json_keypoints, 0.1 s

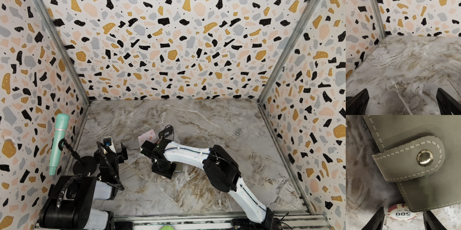R 238 75 14, -1 -2 -100, -42 -91 2, 53. L 338 332 114, 94 25 -25, 24 -97 -6, 92. Camera -129 60 893, 65 -3 -76, -3 -100 2
{"right": {"points": [239.3, 78.2, 133.7, 253.7, 108.6, 12.8, 223.0, 42.2, 14.6]}, "left": {"points": [225.7, 302.3, 144.4, 351.3, 277.7, 110.7, 324.5, 386.0, 117.2]}}

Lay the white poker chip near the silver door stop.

{"right": {"points": [239.3, 78.1, 131.7, 252.8, 107.4, 11.2, 224.0, 45.2, 12.3]}, "left": {"points": [225.7, 302.3, 144.5, 351.3, 277.7, 110.9, 324.6, 386.0, 117.4]}}
